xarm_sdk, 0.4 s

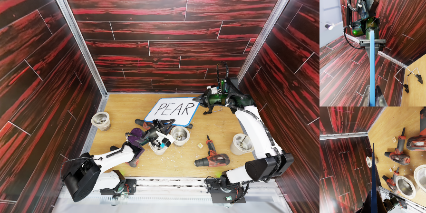R 350 -125 354, 43 76 -49, -25 -42 -87, 5. L 230 -1 329, 39 -87 31, -25 -42 -87, 5. Camera -134 62 897, 63 0 -78, 0 -100 -1
right.set_servo_cartesian([349.8, -125.4, 354.4, -119.3, 0.6, -30.1])
right.set_gripper_position(46)
left.set_servo_cartesian([229.8, -1.5, 329.0, -70.6, -22.6, -163.3])
left.set_gripper_position(46)

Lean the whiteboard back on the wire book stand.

right.set_servo_cartesian([351.8, -125.1, 353.1, -119.5, 0.5, -30.4])
right.set_gripper_position(0)
left.set_servo_cartesian([231.0, -1.4, 328.0, -71.0, -22.8, -162.9])
left.set_gripper_position(394)
